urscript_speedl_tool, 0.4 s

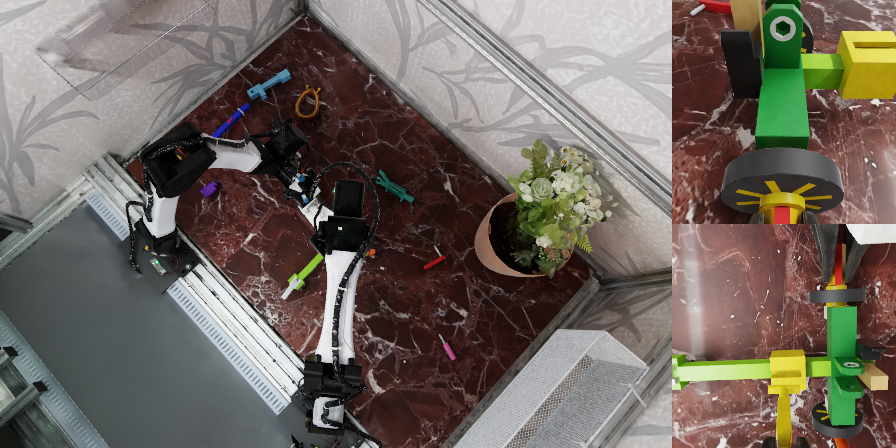R -14 983 187, -19 97 17, 73 2 69, 8. L -47 1130 296, 67 38 -64, -68 -1 -73, 16. Camera 1166, 0 98 21, 100 0 0

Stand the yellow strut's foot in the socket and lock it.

speedl(in_tool([-0.008, 0.001, 0.025, 0.01, -0.01, 0.00]), a=5) # right
rq_move(255) # right
speedl(in_tool([0.000, 0.000, 0.000, 0.00, 0.00, 0.00]), a=5) # left
rq_move(255) # left
